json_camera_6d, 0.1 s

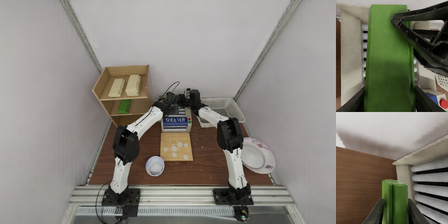R 51 -100 876, -72 -28 63, 44 52 73, 30. L 26 -16 825, 19 -1 98, 98 -5 -19, 70. Camera 795, -1 -64 -77
{"right": {"position": [0.051, -0.100, 0.876], "rotation": [0.534, -0.807, 0.254, 0.440, 0.521, 0.732], "gripper": 0.030}, "left": {"position": [0.026, -0.016, 0.825], "rotation": [-0.047, -0.999, -0.004, 0.981, -0.046, -0.190], "gripper": 0.070}}

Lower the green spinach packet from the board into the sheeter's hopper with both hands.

{"right": {"position": [0.044, -0.122, 0.906], "rotation": [0.540, -0.808, 0.236, 0.402, 0.494, 0.771], "gripper": 0.028}, "left": {"position": [0.021, -0.031, 0.856], "rotation": [-0.007, -1.000, -0.023, 0.983, -0.002, -0.182], "gripper": 0.063}}
